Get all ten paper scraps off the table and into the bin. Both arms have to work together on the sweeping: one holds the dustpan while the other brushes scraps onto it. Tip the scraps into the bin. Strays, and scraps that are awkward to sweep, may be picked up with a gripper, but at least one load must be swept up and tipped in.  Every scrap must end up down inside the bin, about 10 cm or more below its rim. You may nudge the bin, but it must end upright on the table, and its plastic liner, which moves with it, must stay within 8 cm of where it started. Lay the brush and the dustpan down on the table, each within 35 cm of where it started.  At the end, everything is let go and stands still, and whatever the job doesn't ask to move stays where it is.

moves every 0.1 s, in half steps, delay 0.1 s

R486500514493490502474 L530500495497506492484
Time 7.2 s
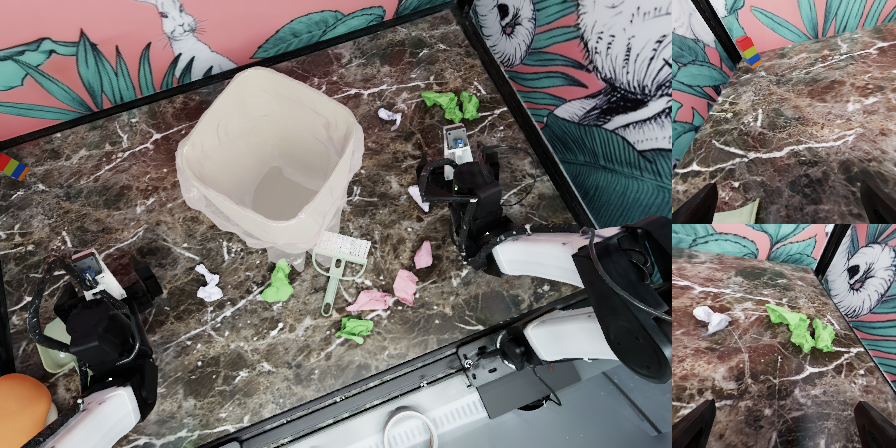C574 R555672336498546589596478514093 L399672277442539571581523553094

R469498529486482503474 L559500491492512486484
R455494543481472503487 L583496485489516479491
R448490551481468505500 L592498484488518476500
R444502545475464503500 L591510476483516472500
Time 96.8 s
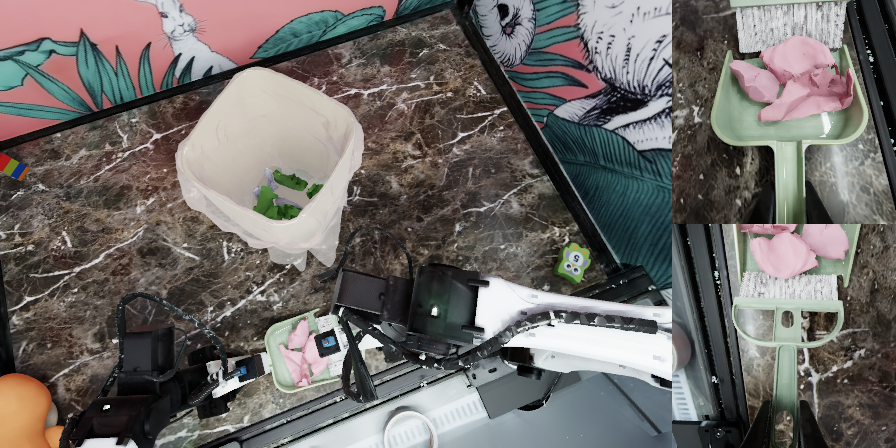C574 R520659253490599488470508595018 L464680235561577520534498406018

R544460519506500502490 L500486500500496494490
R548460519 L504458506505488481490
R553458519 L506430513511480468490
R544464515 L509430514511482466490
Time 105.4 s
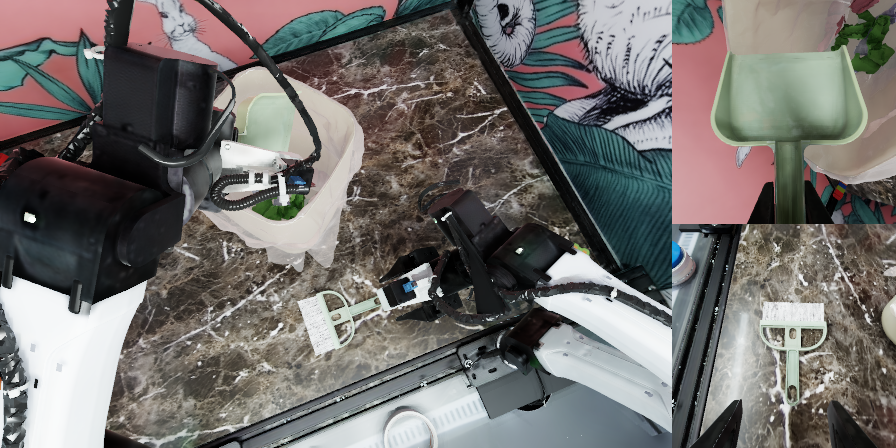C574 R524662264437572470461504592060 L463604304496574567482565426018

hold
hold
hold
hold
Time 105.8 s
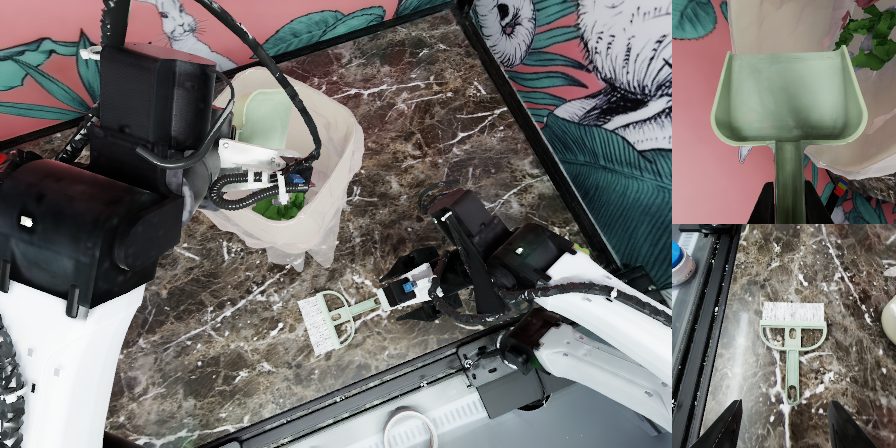C574 R524662264437572470461504592060 L463604304495574567483566427018

hold
L484484485500496483490
L468464472500492468490
L455448461501490453490
L445438453502488445490
L453442449499490442490
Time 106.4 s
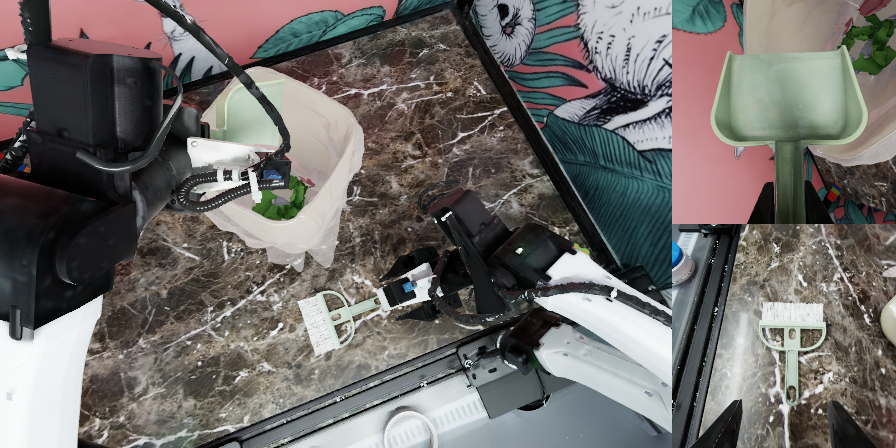C574 R524662264437572470461504592060 L455598300502572569497569428018

L465450448497494441490
L471466448494496444490
L469484447489496446490
L470500445487498450490
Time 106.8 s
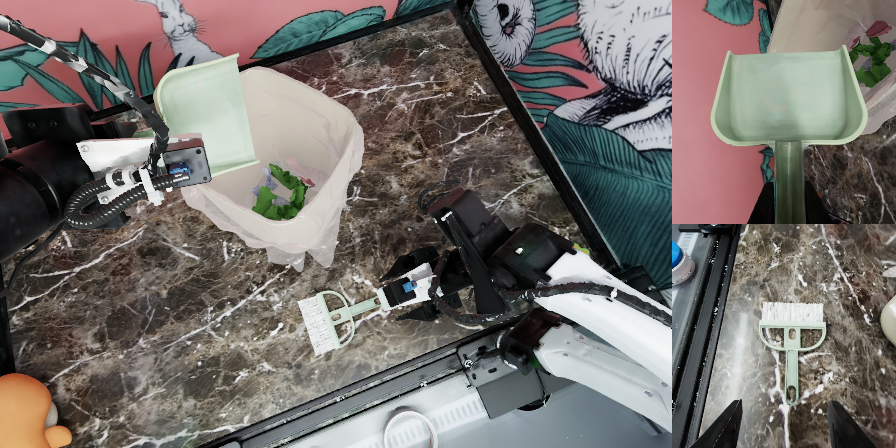C574 R524662264437572470461504592060 L446589293515568572519569430018

L470514445484498453490
L469530447481500456490
L470534452481500460490
L468546451480500464490
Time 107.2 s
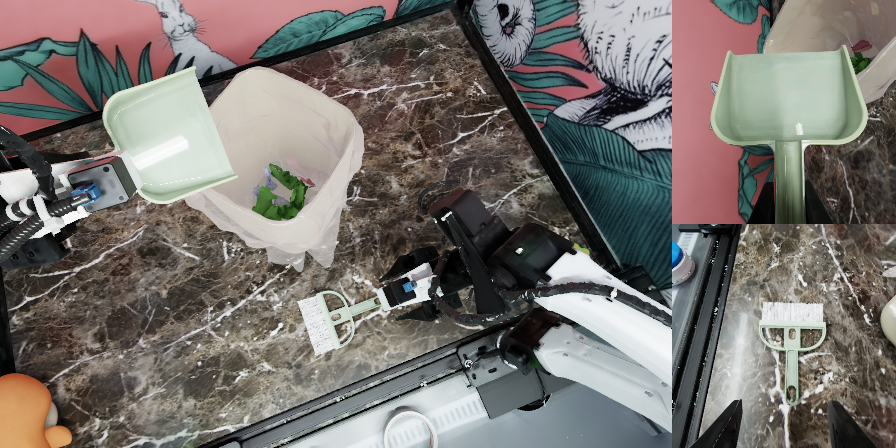C574 R524662264437572470461504592060 L437591285522569569534560428018

L468552449479502466490
L468552449480504469490
L470552450482506469490
L476556452482506469490
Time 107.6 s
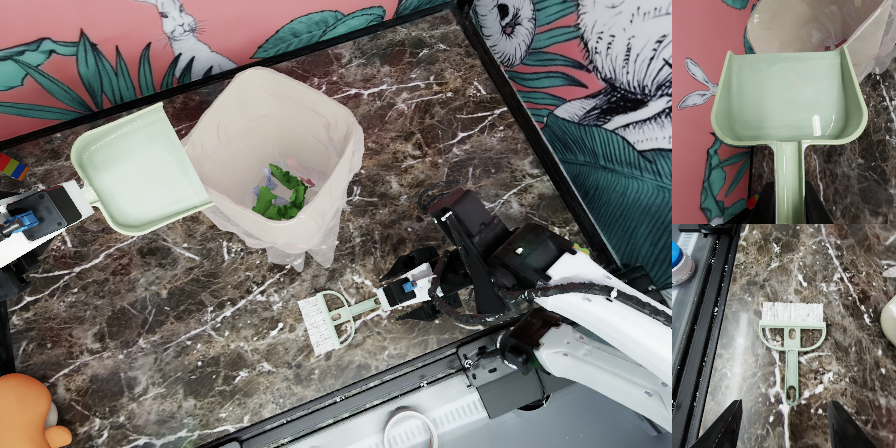C574 R524662264437572470461504592060 L427598277527572564545549425018

L480560453482508469490
L486564460484508470490
L490568464486506471490
L495572468488506471490
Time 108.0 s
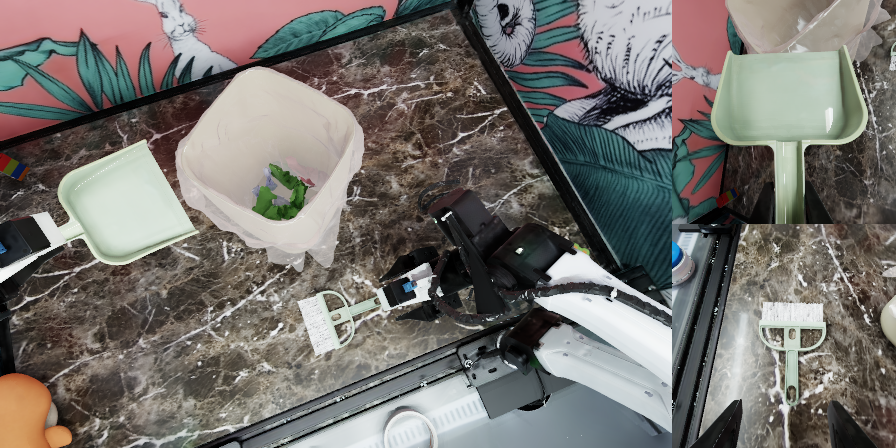C574 R524662264437572470461504592060 L421609270533575557551537422018

L498572473491506473490
L498572482495504474490
L499576487497504475490
L499576491499502476490
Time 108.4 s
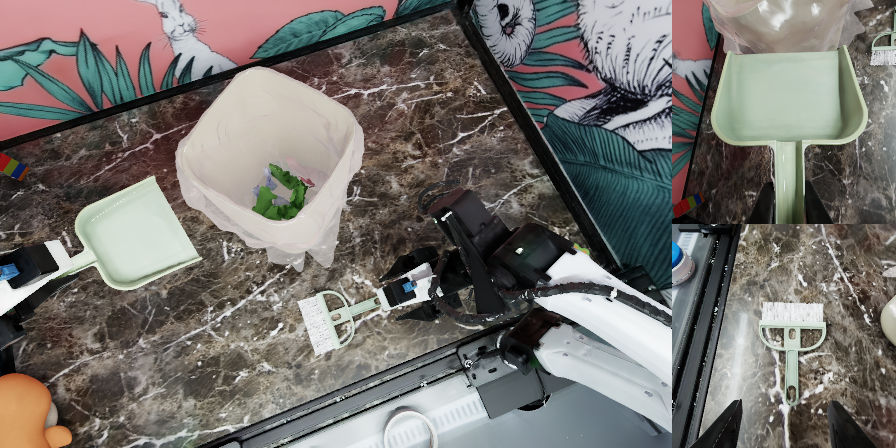C574 R524662264437572470461504592060 L418624265539576551555525420018

L497576492499502476490
L497576492499500476490
L497574492499500476490
L497576490498500473490
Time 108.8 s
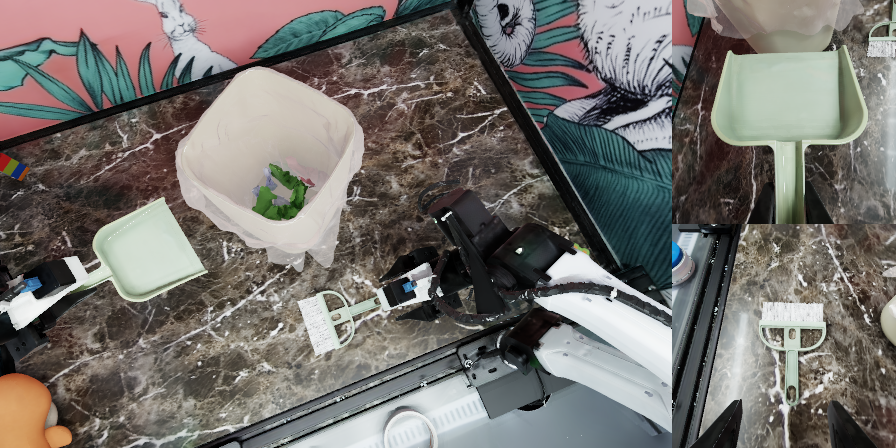C574 R524662265437572470461504592060 L416636263542576550557520421018

L497578490498500473490
L497584490494500472490
L499590491493500469490
L499590491493498469490
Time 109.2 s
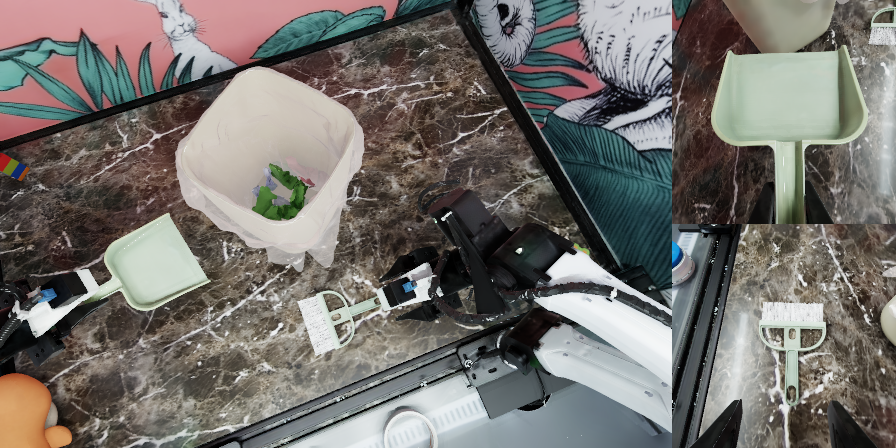C574 R524662265437572470461504592060 L413649261545575548559515421018

L500590489493498469490
L501588487495498470490
L501586487495498470490
L503584486495496470490
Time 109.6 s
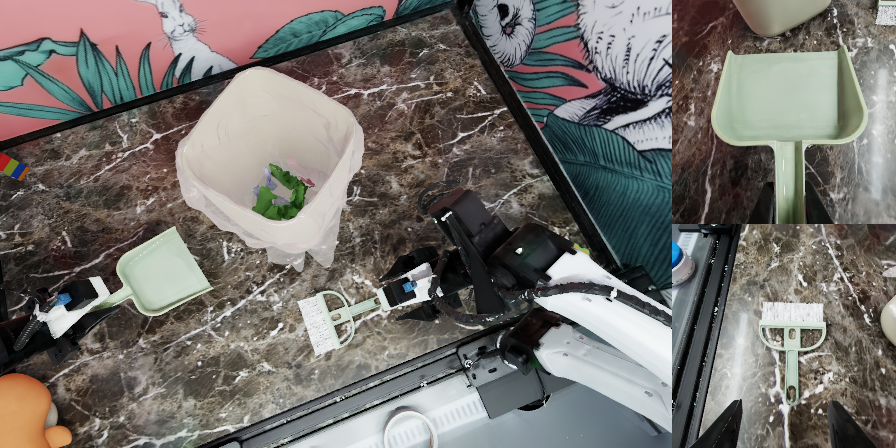C574 R524662265437572470461504592060 L409665259549574546562507422018

L505580487495496470490
L509570488496496473490
L513564490498498473490
L518554492499498476490
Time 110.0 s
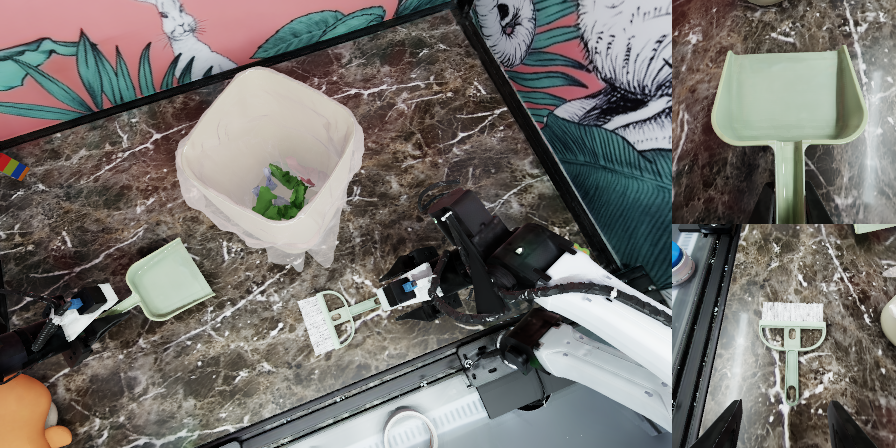C574 R524662265437572470461504592060 L407675258551573544563503422018

L520550493499498476490
L523536492499498476490
L524526492498498478490
L524514492498498478490
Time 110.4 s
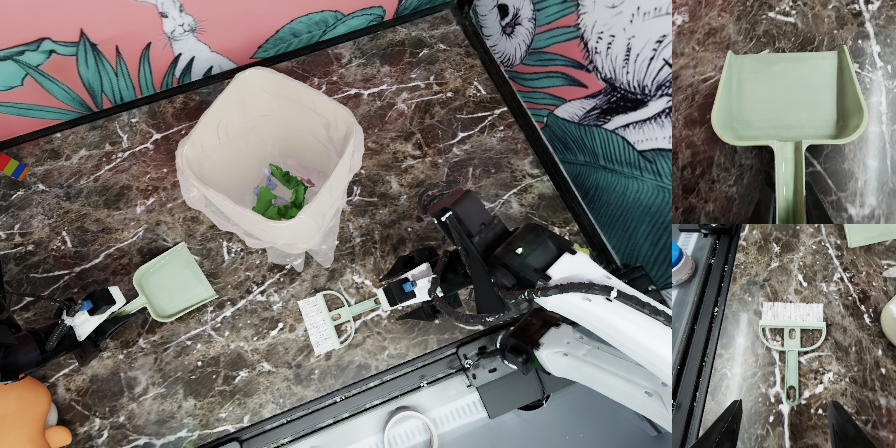C574 R524662265437572470461504592060 L407681258552573545563503422018

L523512490497498480490
L524512488495498479540
L525512486495498479540
L525508486494498478533
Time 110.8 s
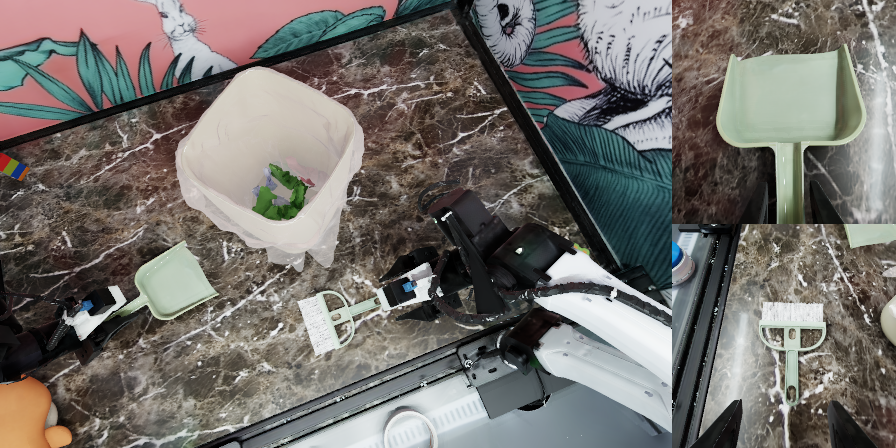C574 R524662265437572470461504592060 L407681259552572546563505422056

L527504485494498476505
L526484484494498478500
L525466486495498481500
L522450487495500481500
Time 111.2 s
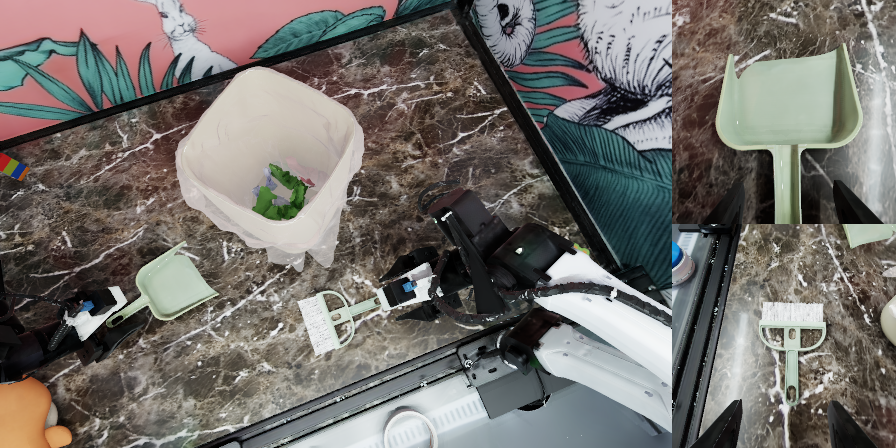C574 R524662265437572470461504592060 L408681258554571544563501422060

L514434491498498484500
L498398484501498487500
L489372474499498487500
L494390472498500484500
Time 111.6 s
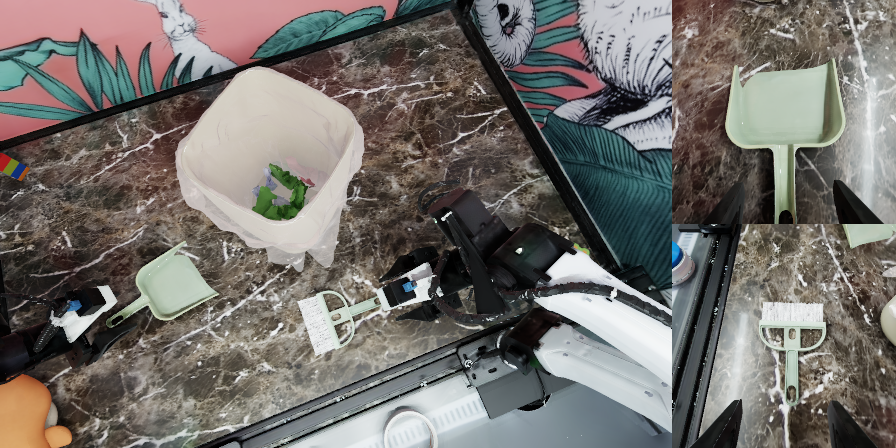C574 R524662265437572470461504592060 L405671258553571546564503423060

L510422474497500481500
L529462475494502478500
L529478481493502480500
L521480489496500483500
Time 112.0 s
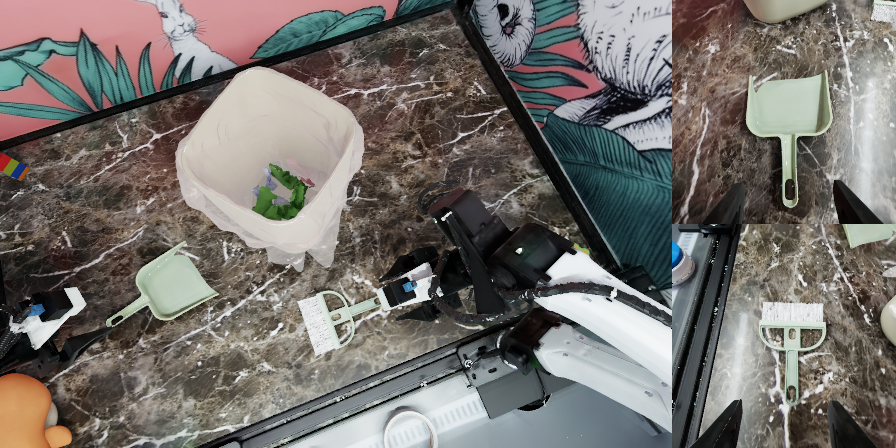C574 R524662265437572470461504592060 L404663255555571545563500422060

L516480491497500486500
L514482492498498489500
L513482494498498489500
L512484496500498489500
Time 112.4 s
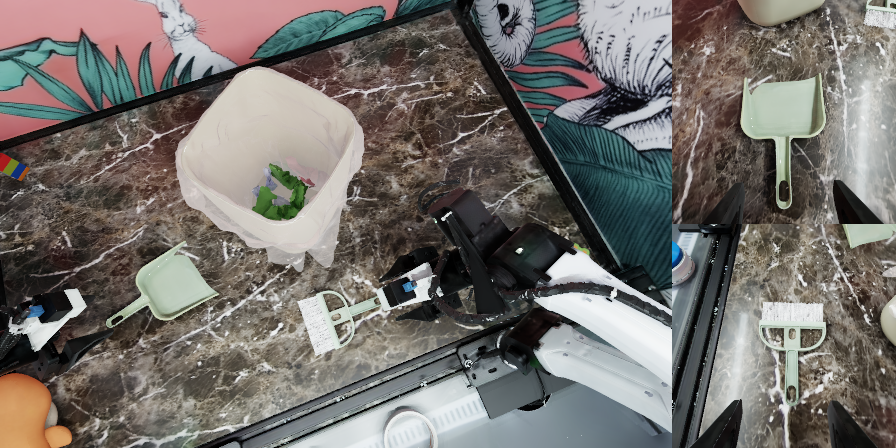C574 R524662265437572470461504592060 L405663255556570544563499422060

L510486497499498491500
L507492498500500494500
L504496500
hold
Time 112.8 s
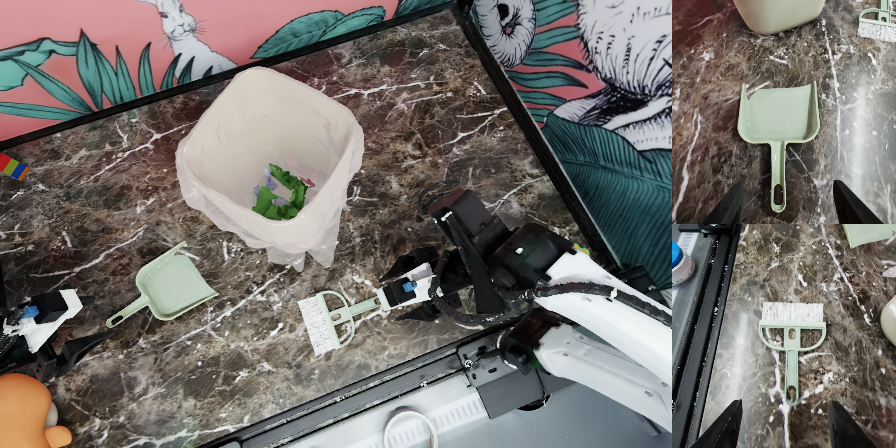C574 R524662265437572470461504592060 L406661254558568544563496423060

hold
hold
hold
hold
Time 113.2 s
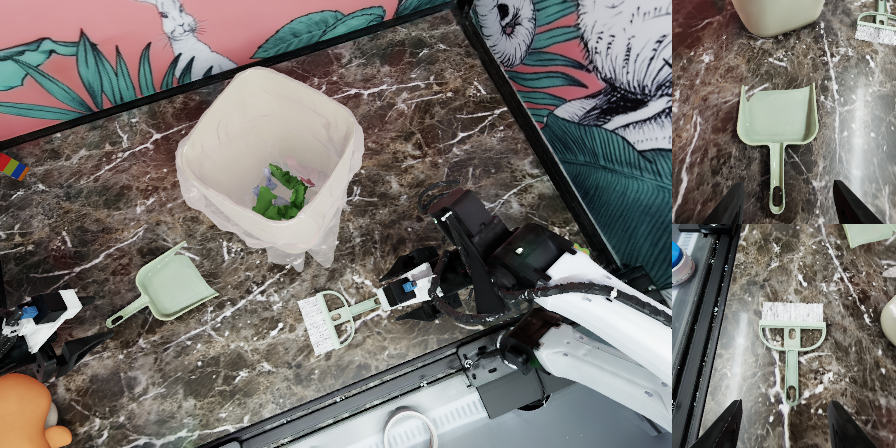C574 R524662265437572470461504592060 L406661254559568544563496423060

hold
hold
hold
hold
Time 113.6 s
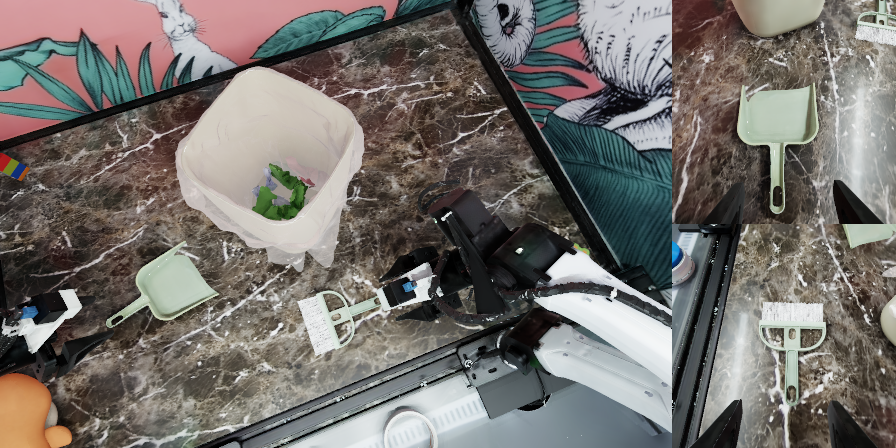C574 R524662265437572470461504592060 L406661254558568544563496423060

hold
hold
hold
hold
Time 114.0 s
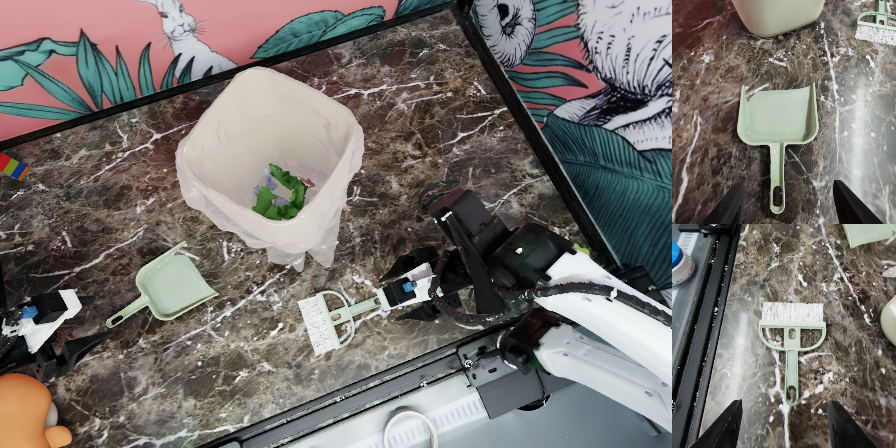C574 R524662265437572470461504592060 L406661254558568544563496423060

hold
hold
hold
hold
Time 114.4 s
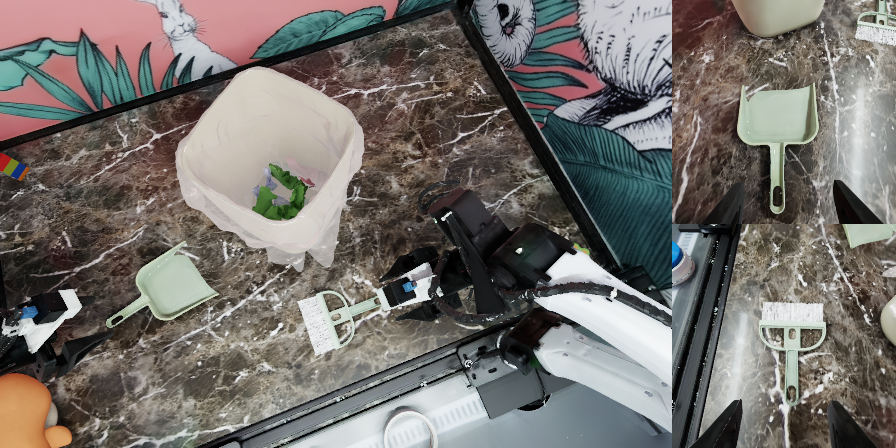C574 R524662265437572470461504592060 L406661254558568544563496423060

done
